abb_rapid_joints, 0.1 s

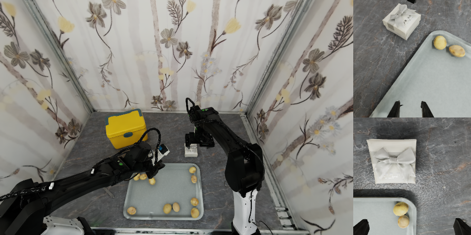R joints 20 118 107 -77 1 20, 377 -162 126, 2 -1 -100, 1 -100 1, 91. L joints -40 85 50 -12 11 10, 281 22 120, 38 -58 -72, -83 -56 0, 23. Camera -44 -50 803, 68 0 -73, 1 -100 1
T_ROB_R: MoveAbsJ [20.5,118.3,107.0,-77.3,0.9,19.9], vmax, fine, tool0;
T_ROB_R: g_MoveTo 91.2;
T_ROB_L: MoveAbsJ [-39.9,85.2,50.2,-11.7,10.8,9.5], vmax, fine, tool0;
T_ROB_L: g_MoveTo 22.6;

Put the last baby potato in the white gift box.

T_ROB_R: MoveAbsJ [20.5,118.1,107.2,-77.6,0.5,19.9], vmax, fine, tool0;
T_ROB_R: g_MoveTo 92.3;
